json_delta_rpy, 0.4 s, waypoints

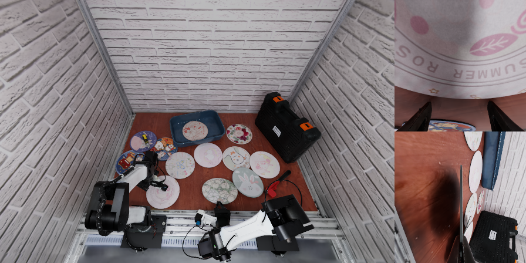R 76 -46 89, 89 2 -46, 46 3 89, 2. L 209 339 15, 14 26 -95, -91 41 -3, 70. Camera -127 59 886, 63 1 -78, 2 -100 1

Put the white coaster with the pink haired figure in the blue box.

{"right": {"position": {"x": 56.9, "y": -2.6, "z": 67.2}, "rotation": {"roll": 1.1, "pitch": -8.2, "yaw": -1.3}, "grip": 0.00}, "left": {"position": {"x": -6.7, "y": -0.9, "z": -3.7}, "rotation": {"roll": -0.5, "pitch": 1.5, "yaw": 0.4}}}
